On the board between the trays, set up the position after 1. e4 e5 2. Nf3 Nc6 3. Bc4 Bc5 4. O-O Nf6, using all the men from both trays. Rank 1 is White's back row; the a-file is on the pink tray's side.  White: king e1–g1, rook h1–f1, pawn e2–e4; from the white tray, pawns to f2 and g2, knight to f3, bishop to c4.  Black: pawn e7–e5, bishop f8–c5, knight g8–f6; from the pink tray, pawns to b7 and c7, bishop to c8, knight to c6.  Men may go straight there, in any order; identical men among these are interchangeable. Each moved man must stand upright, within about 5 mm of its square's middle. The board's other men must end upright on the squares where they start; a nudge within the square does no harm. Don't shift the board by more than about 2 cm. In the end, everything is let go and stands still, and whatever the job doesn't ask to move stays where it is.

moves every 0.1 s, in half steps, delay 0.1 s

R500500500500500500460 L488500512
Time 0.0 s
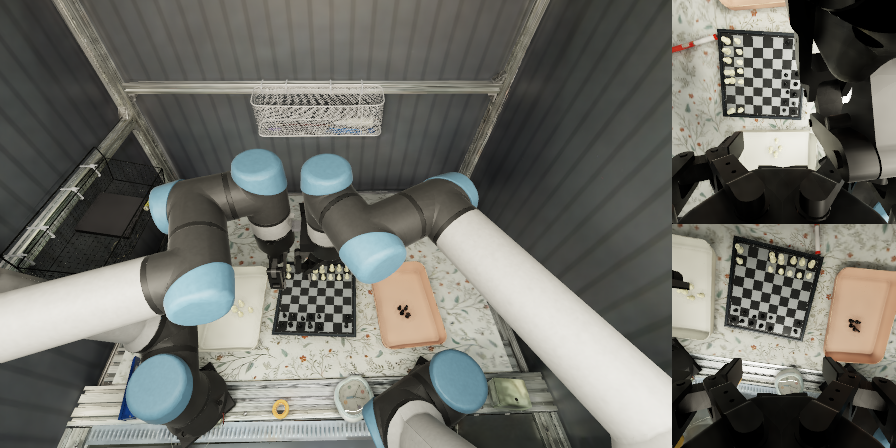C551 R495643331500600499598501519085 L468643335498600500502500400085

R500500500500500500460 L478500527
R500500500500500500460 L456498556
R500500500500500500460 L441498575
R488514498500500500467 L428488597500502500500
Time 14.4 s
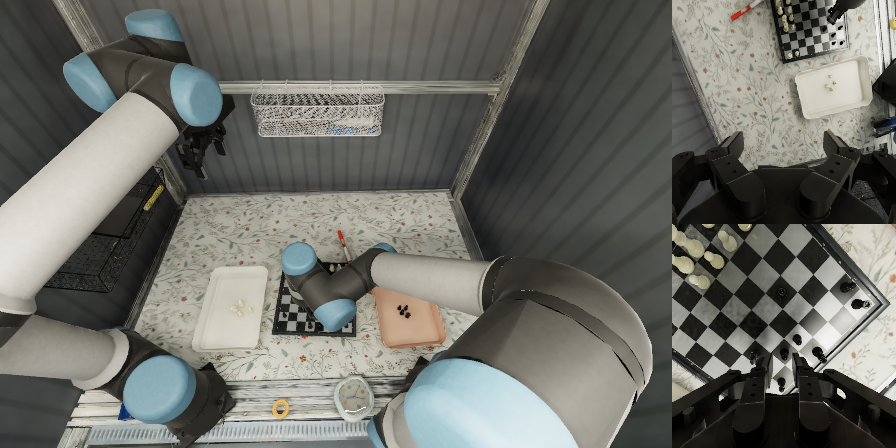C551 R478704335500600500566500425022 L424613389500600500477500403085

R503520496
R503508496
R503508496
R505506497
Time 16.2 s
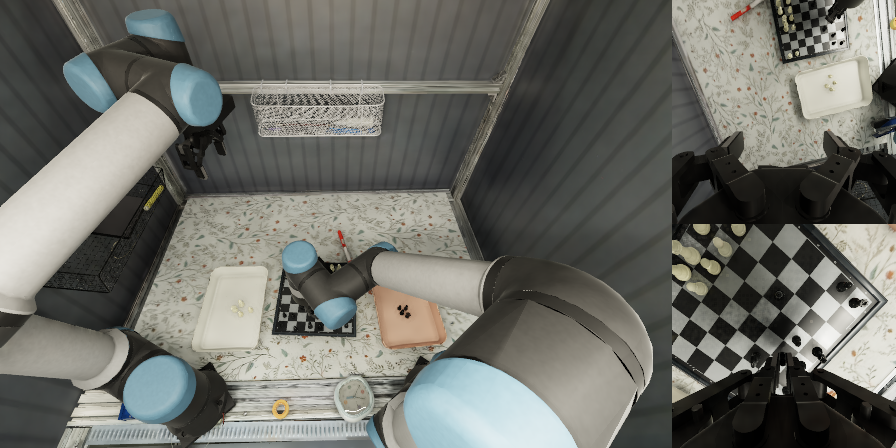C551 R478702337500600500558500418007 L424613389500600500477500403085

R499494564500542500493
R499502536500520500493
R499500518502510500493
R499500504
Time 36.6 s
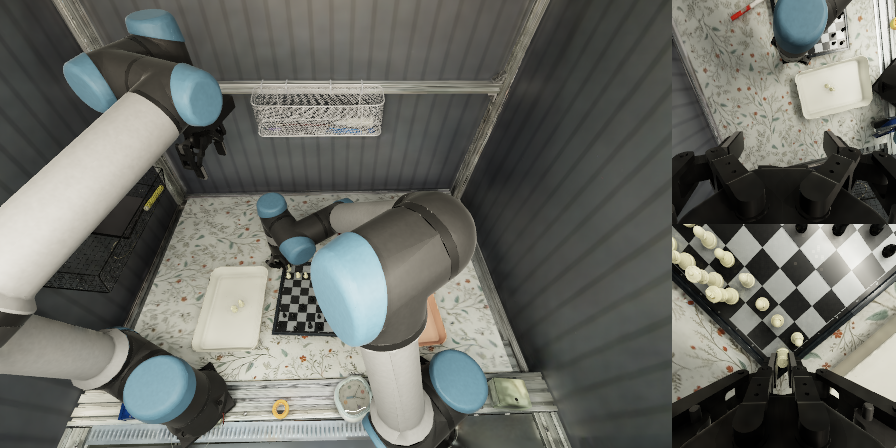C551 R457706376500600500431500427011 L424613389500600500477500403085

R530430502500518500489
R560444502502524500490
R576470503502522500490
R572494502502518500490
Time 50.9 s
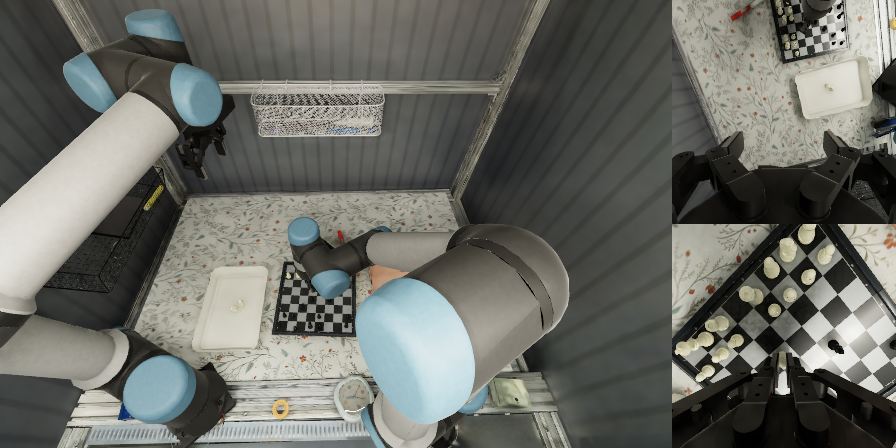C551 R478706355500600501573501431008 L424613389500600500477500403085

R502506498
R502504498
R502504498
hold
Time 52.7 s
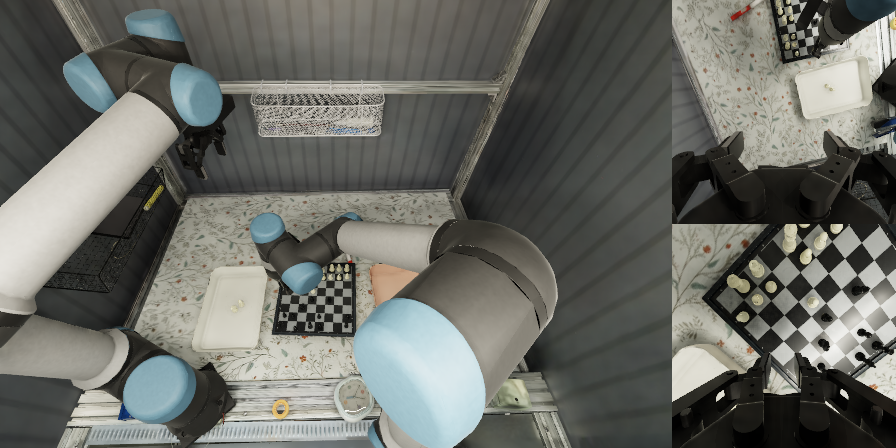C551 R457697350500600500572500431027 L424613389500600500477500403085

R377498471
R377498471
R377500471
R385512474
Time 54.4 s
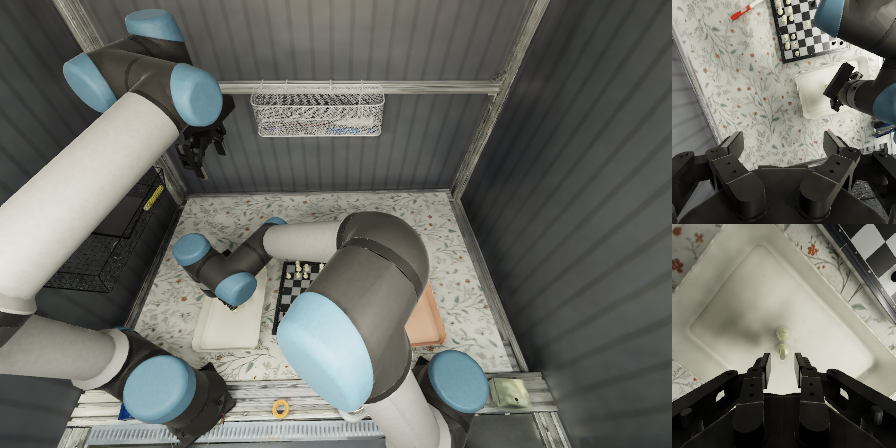C551 R418704341500600501572500431027 L424613389500600500477500403085

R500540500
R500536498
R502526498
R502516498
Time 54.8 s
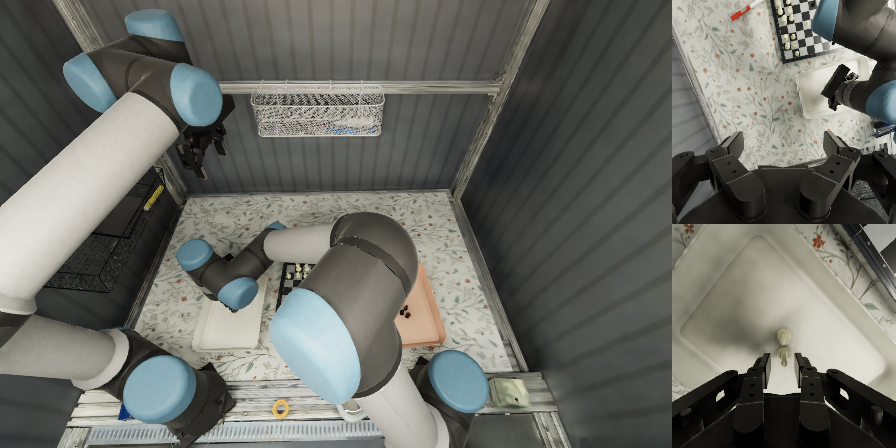C551 R417710341500600501572501431027 L424613389500600500477500403085

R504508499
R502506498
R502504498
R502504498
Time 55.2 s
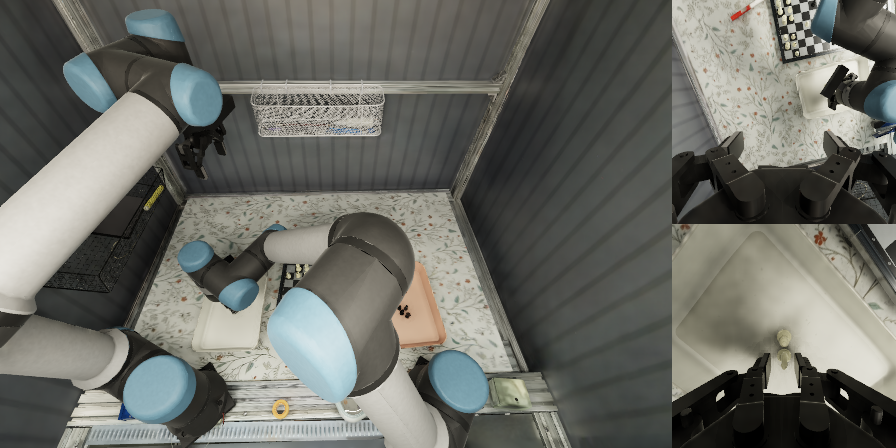C551 R417711341500600501572501431027 L424613389500600500477500403085

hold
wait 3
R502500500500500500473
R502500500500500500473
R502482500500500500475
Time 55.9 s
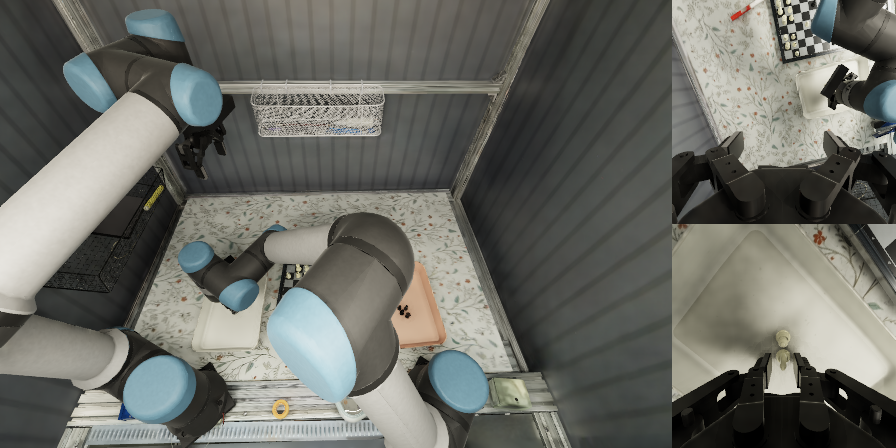C551 R417712341500600501572500431018 L424613389500600500477500403085

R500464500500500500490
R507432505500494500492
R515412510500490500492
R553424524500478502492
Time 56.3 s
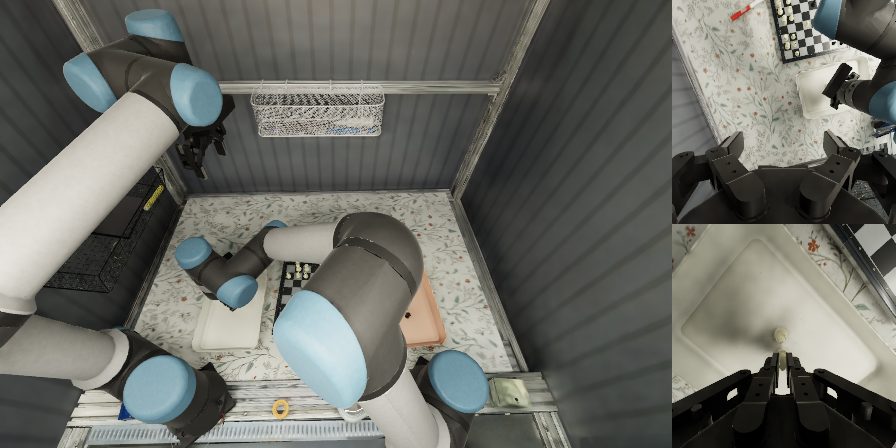C551 R419705341501600500573499432008 L424613389500600500477500403085

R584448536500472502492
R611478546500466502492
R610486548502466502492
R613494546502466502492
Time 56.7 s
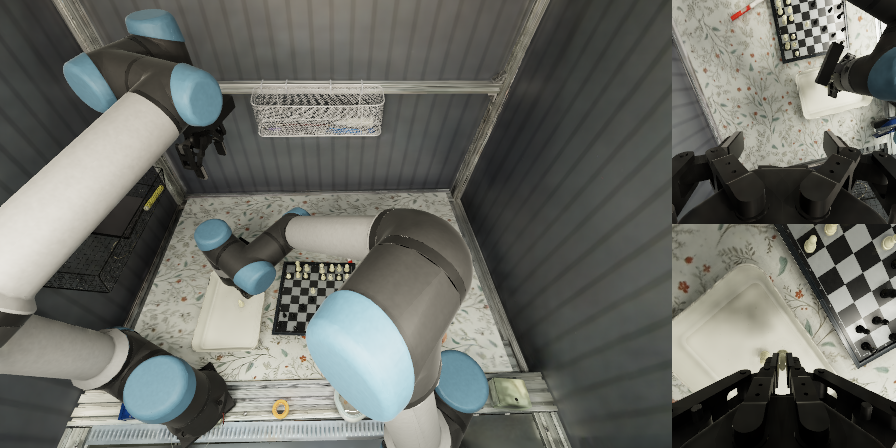C551 R433697347500600500584500446008 L424613389500600500477500403085

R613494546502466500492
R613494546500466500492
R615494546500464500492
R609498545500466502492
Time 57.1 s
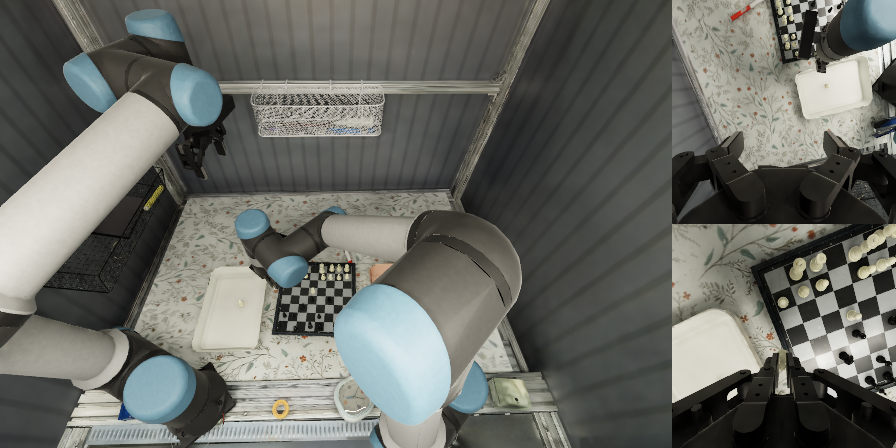C551 R454697354500600500594500465008 L424613389500600500477500403085

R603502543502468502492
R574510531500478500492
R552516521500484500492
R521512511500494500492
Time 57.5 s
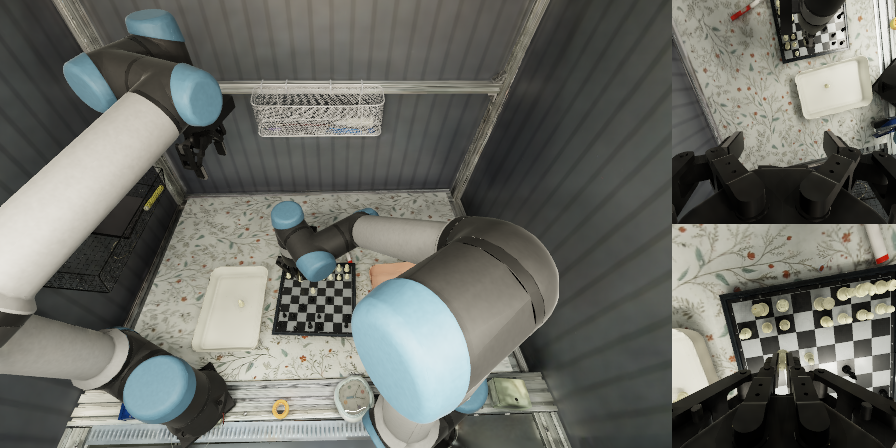C551 R470699361500600500598500483008 L424613389500600500477500403085

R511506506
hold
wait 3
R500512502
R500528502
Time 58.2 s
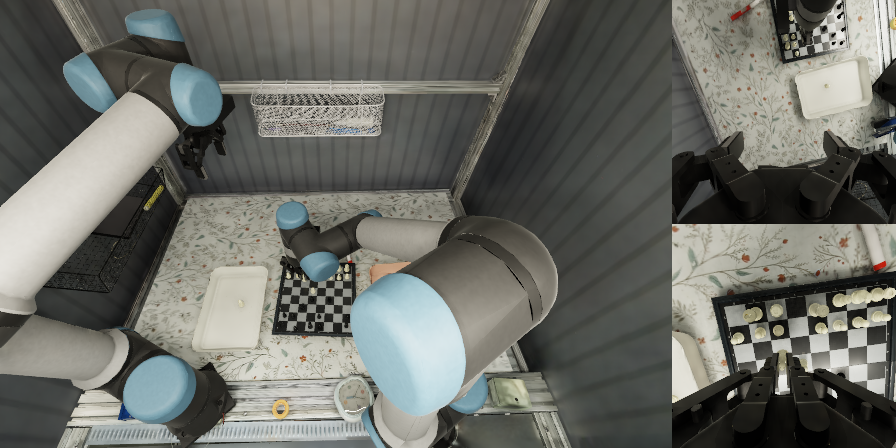C551 R472700362500600500599500485008 L424613389500600500477500403085

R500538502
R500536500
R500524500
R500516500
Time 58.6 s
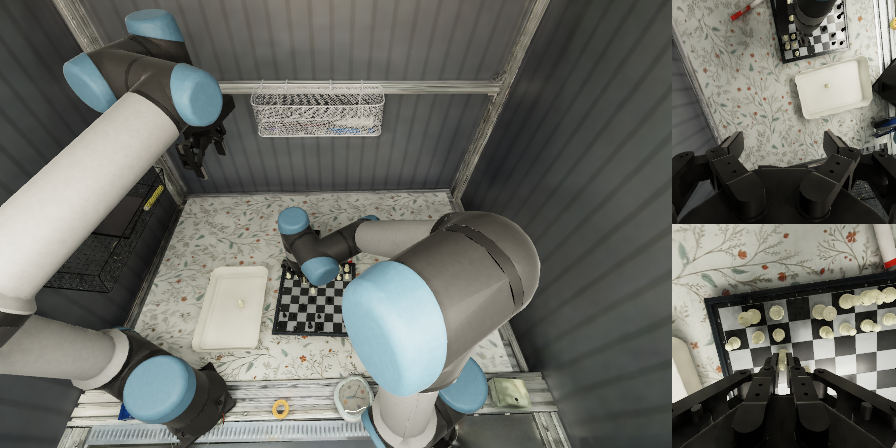C551 R472705362500600500599500485008 L424613389500600500477500403085

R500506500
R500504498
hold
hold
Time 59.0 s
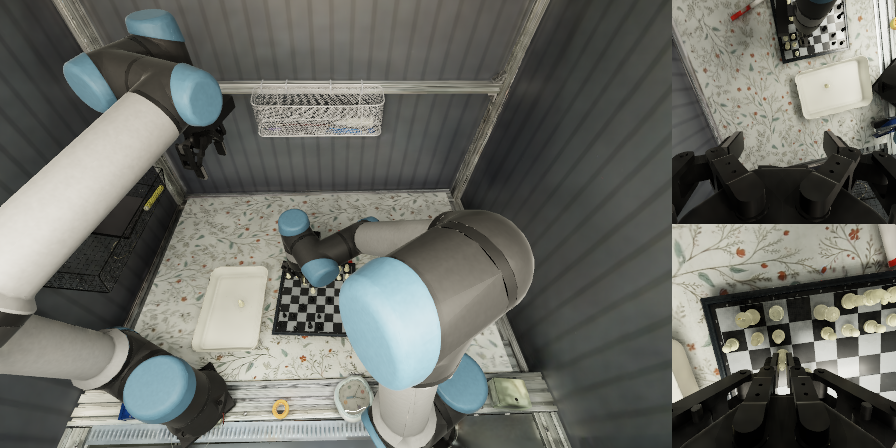C551 R472707362500600500599500485008 L424613389500600500477500403085

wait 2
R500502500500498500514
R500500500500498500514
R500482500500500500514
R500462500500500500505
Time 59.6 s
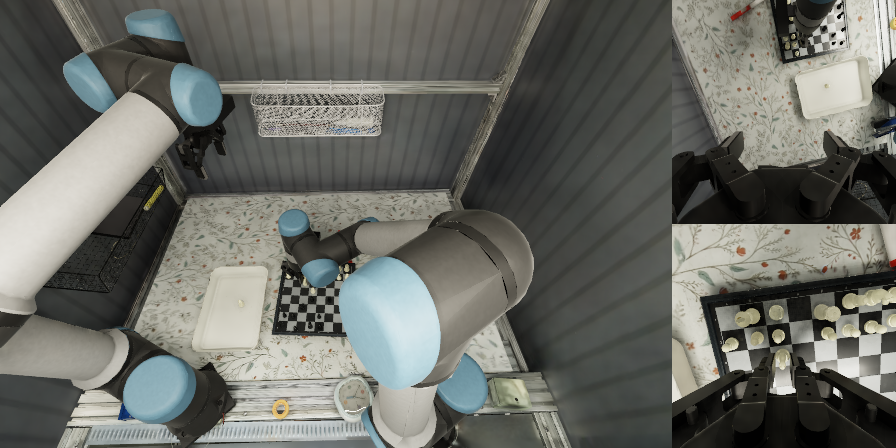C551 R472707362500600500599500485019 L424613389500600500477500403085

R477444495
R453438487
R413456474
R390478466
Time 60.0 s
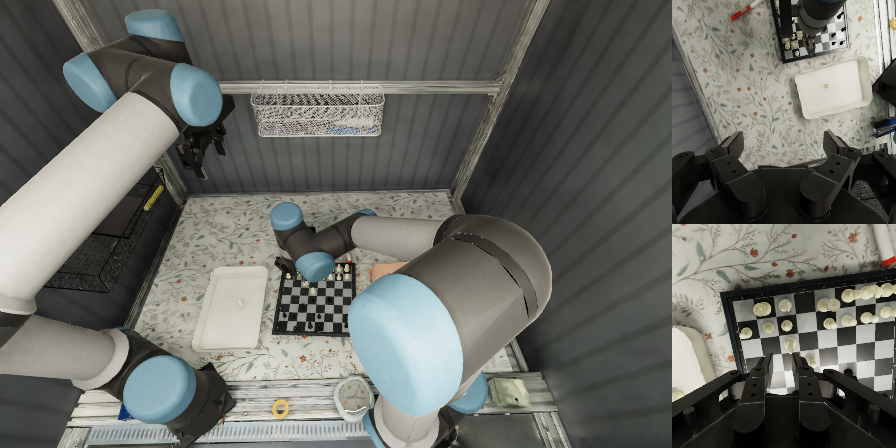C551 R467698360500600500599500485022 L424613389500600500477500403085

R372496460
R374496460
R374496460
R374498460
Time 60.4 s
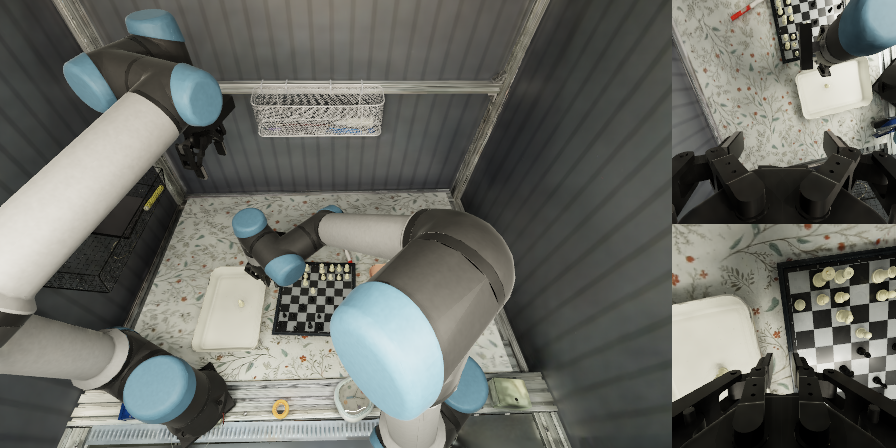C551 R446697353500600500599500485022 L424613389500600500477500403085

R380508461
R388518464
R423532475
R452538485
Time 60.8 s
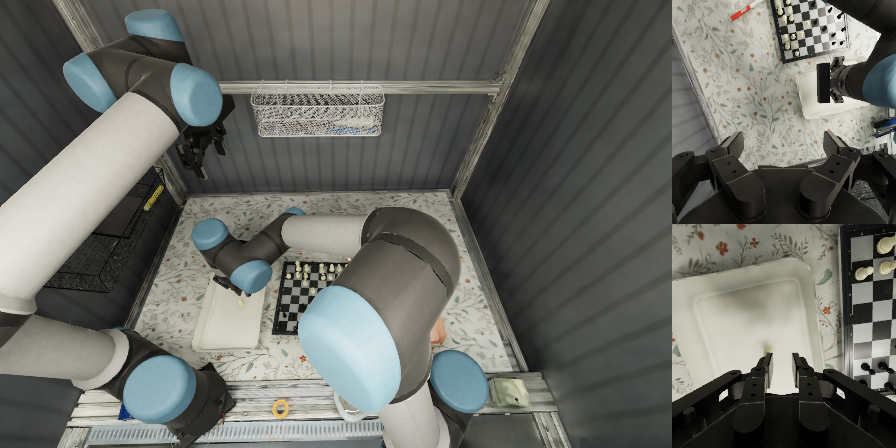C551 R426699347500600500599500485022 L424613389500600500477500403085

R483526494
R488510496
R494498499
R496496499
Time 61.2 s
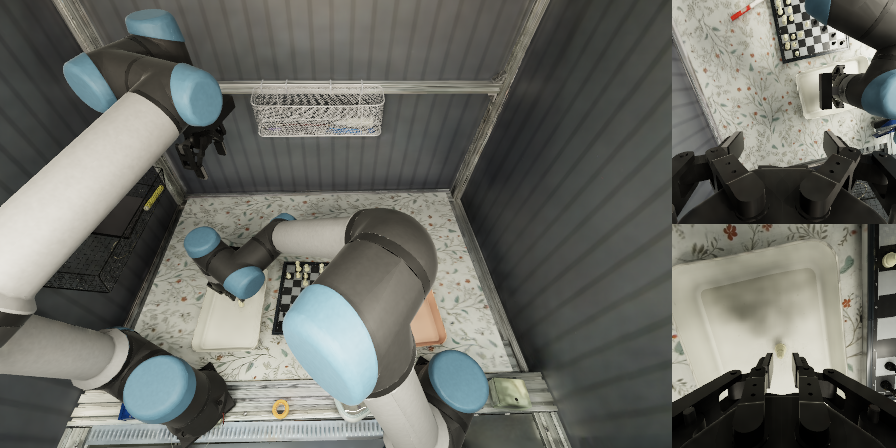C551 R423704345500600500599500485022 L424613389500600500477500403085

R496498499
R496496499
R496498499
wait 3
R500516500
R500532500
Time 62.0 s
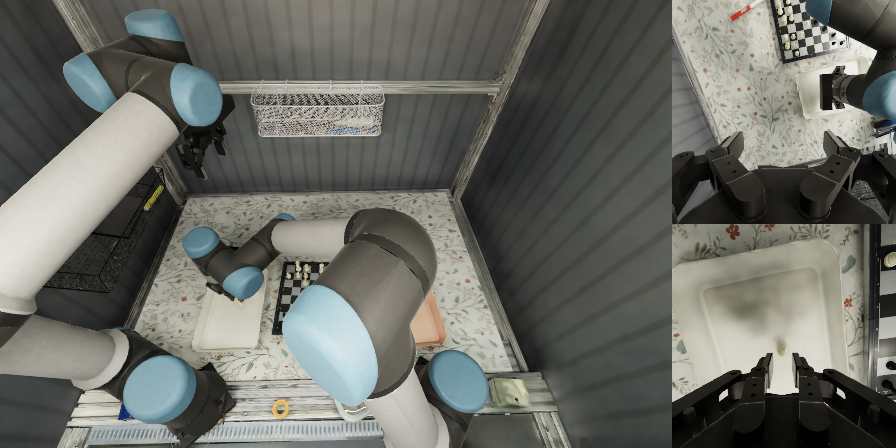C551 R422703345500600500599500485022 L424613389500600500477500403085

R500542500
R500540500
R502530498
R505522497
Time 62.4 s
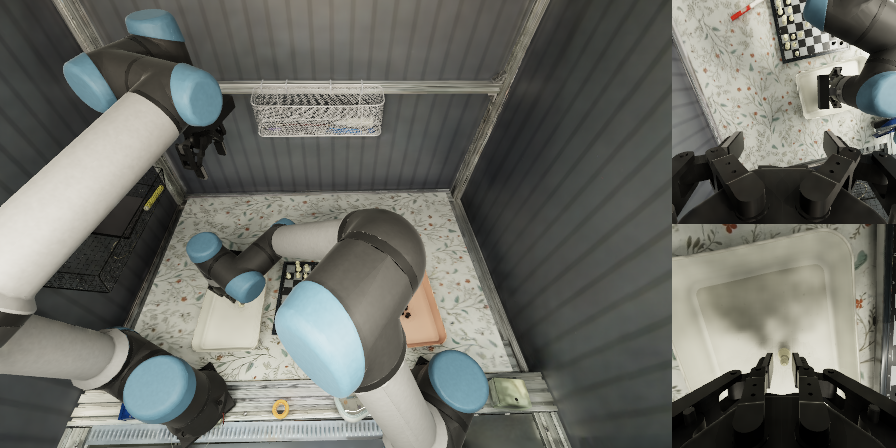C551 R421709346499600501599501485022 L424613389500600500477500403085

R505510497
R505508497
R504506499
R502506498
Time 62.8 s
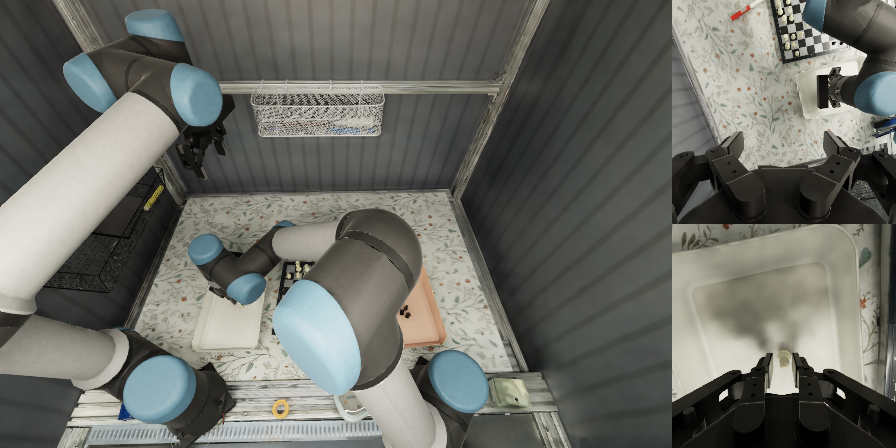C551 R422711346500600501599501485022 L424613389500600500477500403085

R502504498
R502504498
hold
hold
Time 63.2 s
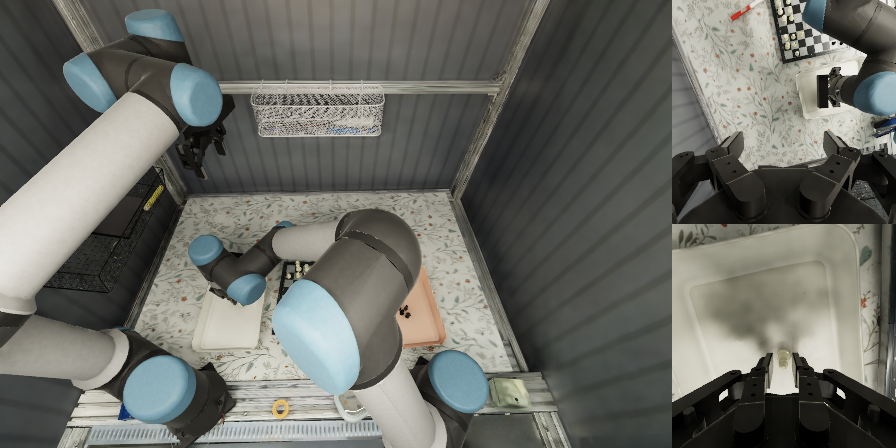C551 R422711345500600500599500485022 L424613389500600500477500403085

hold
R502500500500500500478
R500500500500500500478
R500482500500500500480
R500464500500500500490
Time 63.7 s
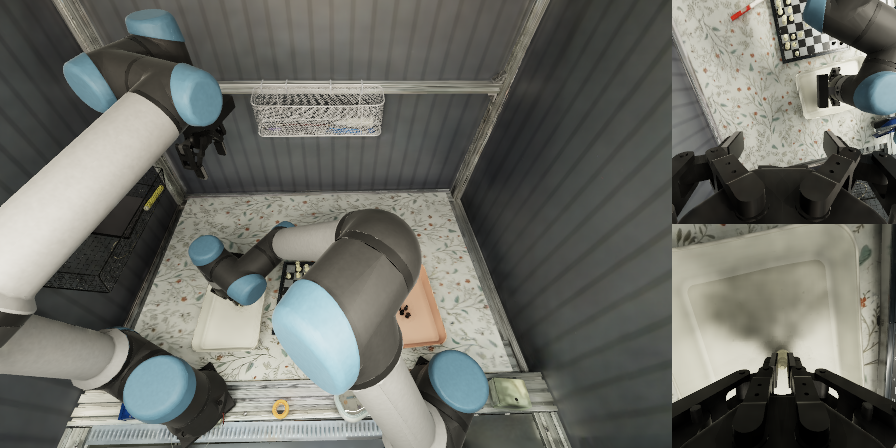C551 R422711345500600500599500485010 L424613389500600500477500403085

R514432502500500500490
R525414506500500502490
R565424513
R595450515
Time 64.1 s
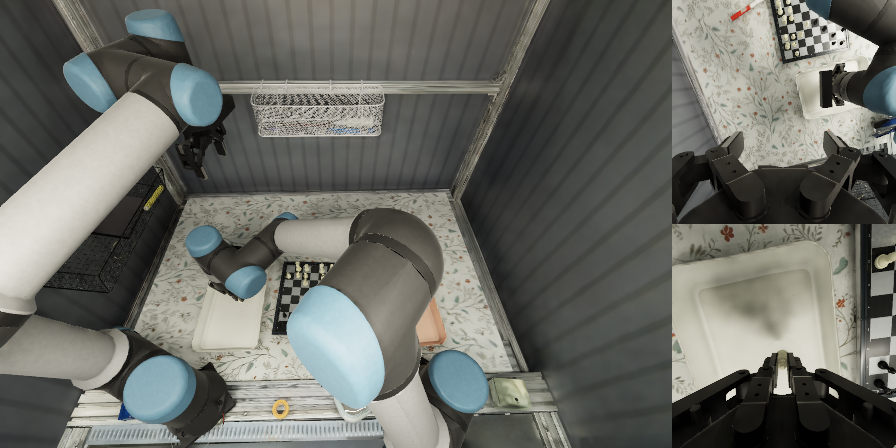C551 R425701345500600500599500486010 L424613389500600500477500403085

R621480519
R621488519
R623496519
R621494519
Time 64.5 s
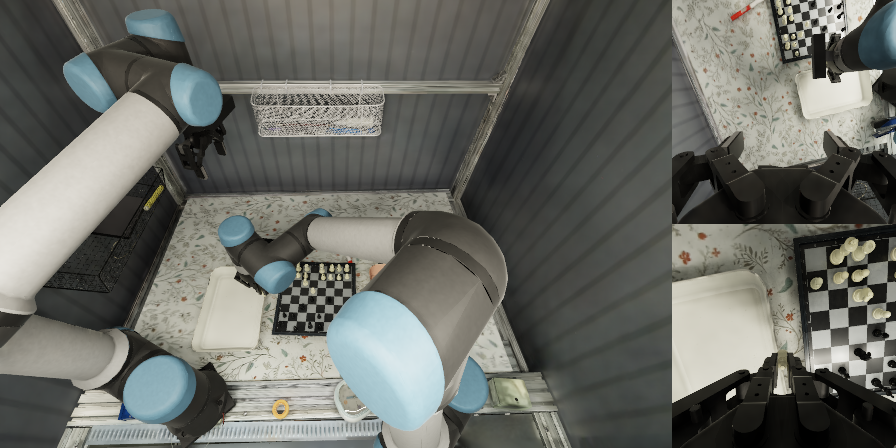C551 R446697348500600500599500486010 L424613389500600500477500403085

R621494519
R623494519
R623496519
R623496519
